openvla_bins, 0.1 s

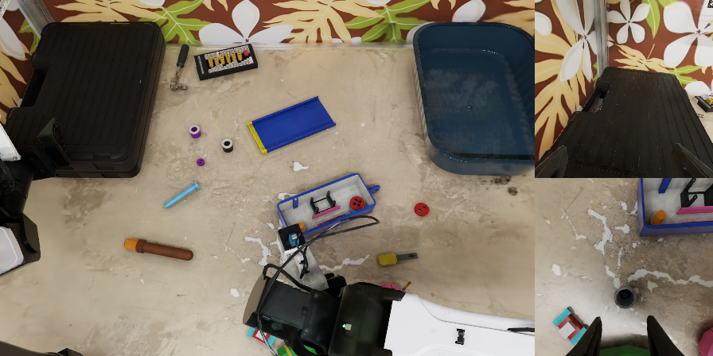R 53 180 622, -11 5 99, 95 -30 12, 41. L -409 -81 691, -13 -78 62, 99 -17 0, 93. Camera 703, -4 -47 -88

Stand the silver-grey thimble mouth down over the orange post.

128 128 128 128 128 128 115 128 128 128 128 128 128 255
